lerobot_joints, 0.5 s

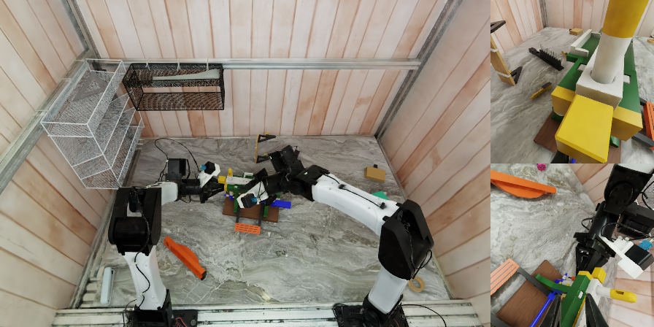R joints 39 103 83 -25 -32 -84, 326 64 189, 14 79 -60, 65 38 66, 24. L joints -3 114 64 -1 67 45, 414 133 96, 20 -93 -30, -97 -23 5, 10. Camera -123 71 887, 63 -2 -78, -2 -100 0
{"right_j1.pos": 38.6, "right_j2.pos": 102.9, "right_j3.pos": 82.9, "right_j4.pos": -24.6, "right_j5.pos": -31.8, "right_j6.pos": -83.8, "right_grip.pos": 26, "left_j1.pos": -2.5, "left_j2.pos": 113.9, "left_j3.pos": 64.3, "left_j4.pos": -0.9, "left_j5.pos": 67.5, "left_j6.pos": 45.5, "left_grip.pos": 11}

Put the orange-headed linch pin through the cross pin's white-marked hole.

{"right_j1.pos": 38.6, "right_j2.pos": 102.9, "right_j3.pos": 82.9, "right_j4.pos": -24.6, "right_j5.pos": -31.8, "right_j6.pos": -83.8, "right_grip.pos": 26, "left_j1.pos": -2.5, "left_j2.pos": 114.1, "left_j3.pos": 64.4, "left_j4.pos": -0.6, "left_j5.pos": 69.0, "left_j6.pos": 45.8, "left_grip.pos": 0}
